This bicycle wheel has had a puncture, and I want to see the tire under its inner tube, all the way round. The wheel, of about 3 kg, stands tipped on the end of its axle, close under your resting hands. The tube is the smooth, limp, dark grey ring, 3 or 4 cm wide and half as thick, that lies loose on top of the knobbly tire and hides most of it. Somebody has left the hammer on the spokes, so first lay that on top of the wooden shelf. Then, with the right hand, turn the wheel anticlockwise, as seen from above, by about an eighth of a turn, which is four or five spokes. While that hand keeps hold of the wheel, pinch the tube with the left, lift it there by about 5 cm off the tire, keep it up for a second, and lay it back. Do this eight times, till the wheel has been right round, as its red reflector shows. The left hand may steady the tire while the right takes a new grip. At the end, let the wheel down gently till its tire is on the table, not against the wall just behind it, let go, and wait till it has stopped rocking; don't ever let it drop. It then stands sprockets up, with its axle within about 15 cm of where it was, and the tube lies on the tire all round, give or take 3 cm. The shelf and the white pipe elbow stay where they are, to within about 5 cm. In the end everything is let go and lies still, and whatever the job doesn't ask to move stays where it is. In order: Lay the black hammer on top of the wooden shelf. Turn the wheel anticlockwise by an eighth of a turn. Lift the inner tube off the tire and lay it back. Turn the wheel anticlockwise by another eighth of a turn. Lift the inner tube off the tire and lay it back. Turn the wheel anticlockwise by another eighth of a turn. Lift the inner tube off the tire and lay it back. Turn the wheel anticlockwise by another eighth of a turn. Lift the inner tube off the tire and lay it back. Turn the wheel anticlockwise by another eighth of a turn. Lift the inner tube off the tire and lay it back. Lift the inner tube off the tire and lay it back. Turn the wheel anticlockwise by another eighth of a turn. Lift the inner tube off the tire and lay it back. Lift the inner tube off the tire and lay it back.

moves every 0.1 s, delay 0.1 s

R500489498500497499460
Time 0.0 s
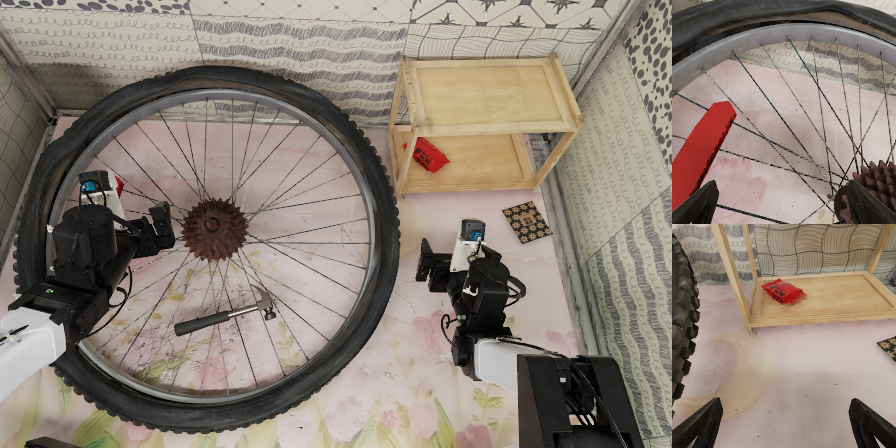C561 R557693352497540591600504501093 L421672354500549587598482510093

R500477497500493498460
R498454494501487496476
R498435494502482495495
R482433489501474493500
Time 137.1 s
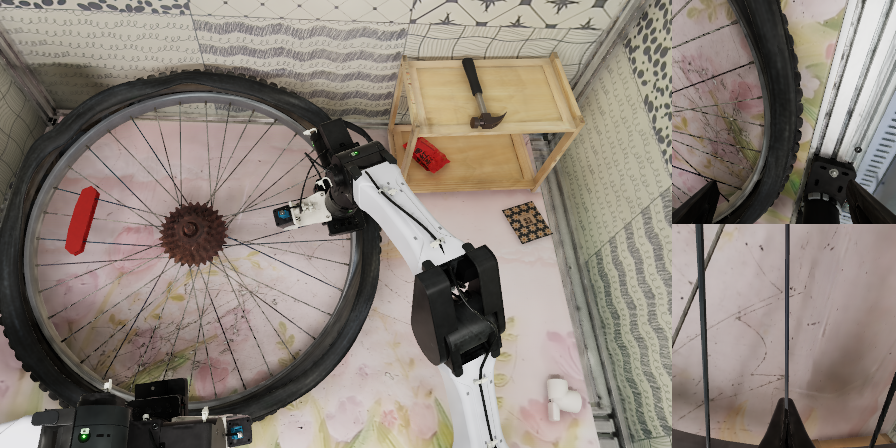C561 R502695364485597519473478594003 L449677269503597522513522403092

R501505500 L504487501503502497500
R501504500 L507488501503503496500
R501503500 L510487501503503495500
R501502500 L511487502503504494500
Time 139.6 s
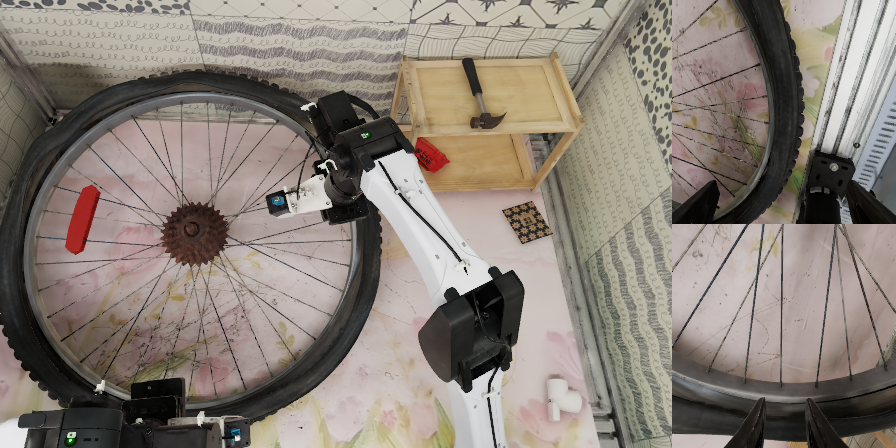C561 R500672357481596522472474592031 L450673269505597524511523403092

R509488488496502498500
R508492492498502499500
R506492496
R505492497
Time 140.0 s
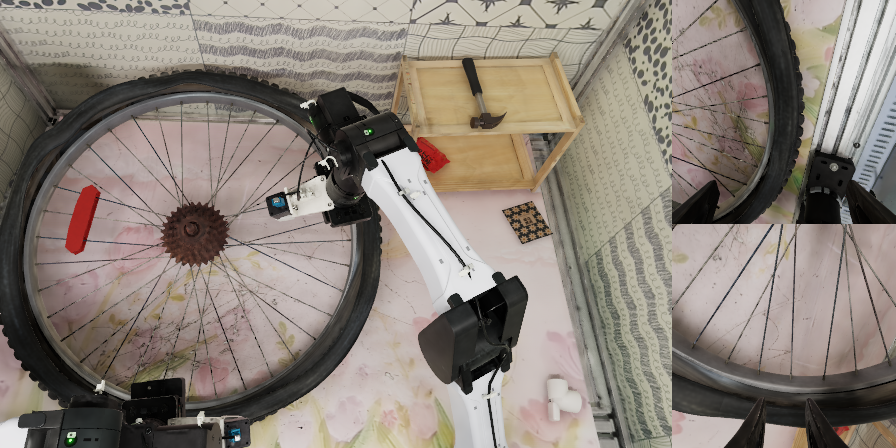C561 R501669354483597519471477593031 L450673269505597524511523403092

R505492497
R505492498
R504493499
R503495500
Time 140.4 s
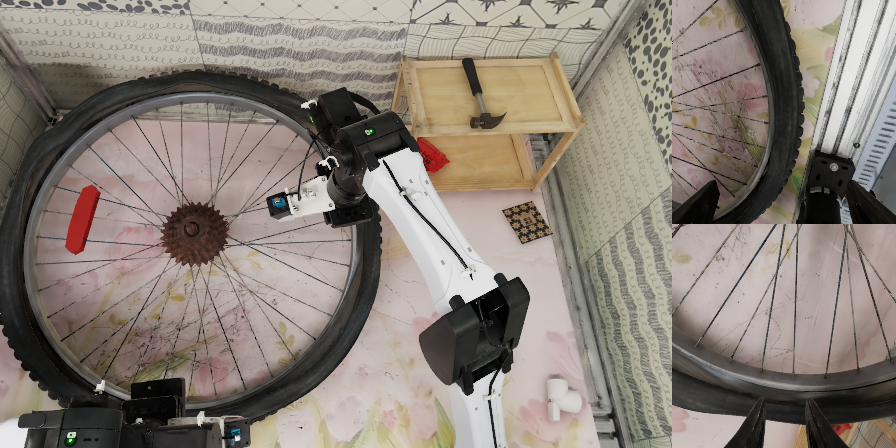C561 R501668353483597518472477593031 L450673269505597524511523403092

R501497501
hold
hold
hold
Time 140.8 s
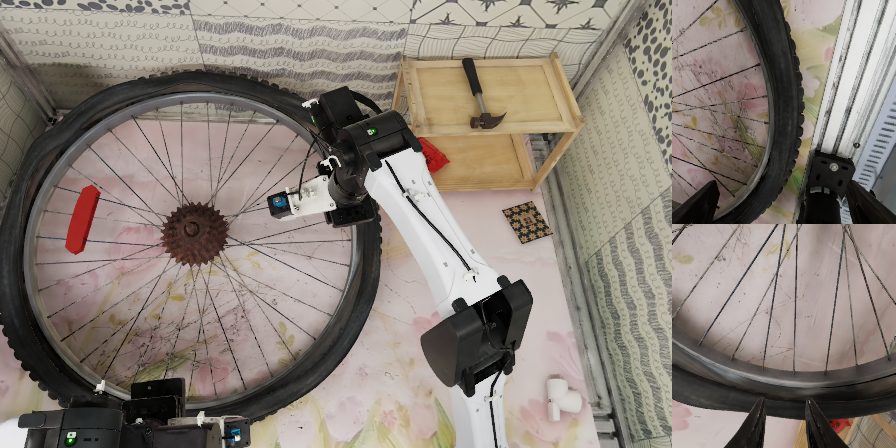C561 R502667353483597519472477593031 L450673269505597524511523403092

hold
hold
hold
hold
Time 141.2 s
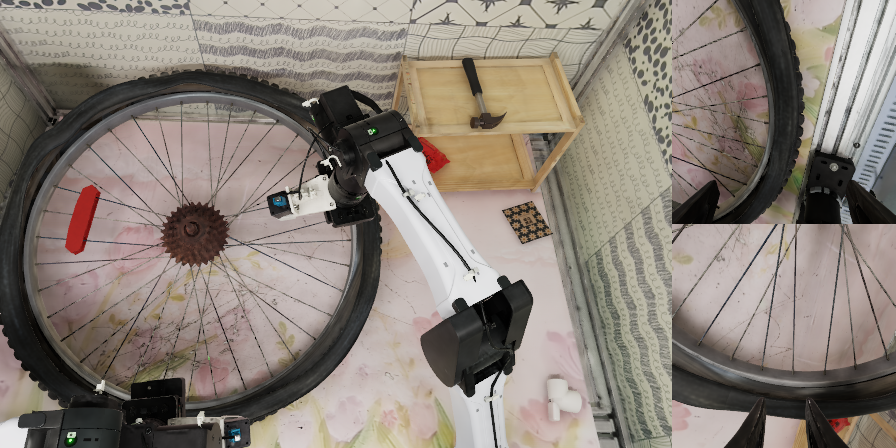C561 R502667353483597519472477593031 L450673269505597524511523403092

hold
hold
hold
hold
